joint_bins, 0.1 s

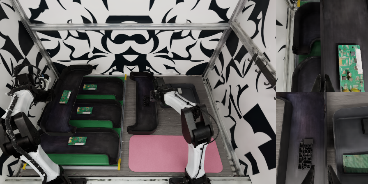R joints 18 116 84 -24 6 17, 492 -168 87, 56 7 -83, 0 -100 -8, 21. L joints 26 107 89 -40 18 21, 448 450 155, 55 -9 -83, -4 -100 8, 4. Camera -104 -43 911, 61 -1 -79, -1 -100 1

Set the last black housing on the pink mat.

128 128 128 128 128 128 55 128 128 128 128 128 127 0
